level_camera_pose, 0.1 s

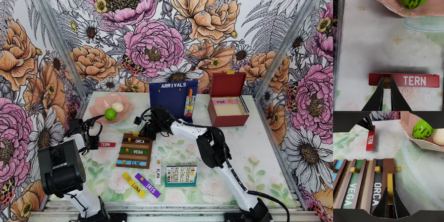R -125 853 557, -78 63 6, 7 0 100, 10. L -365 849 496, -3 88 47, 100 2 1, 11. Camera 887, 1 76 65, 100 -2 0
R469713389422563506507500600010 L409712374497588547600502501011

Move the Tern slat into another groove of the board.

R469714390423563509511500599000 L409712364494588546599501512000
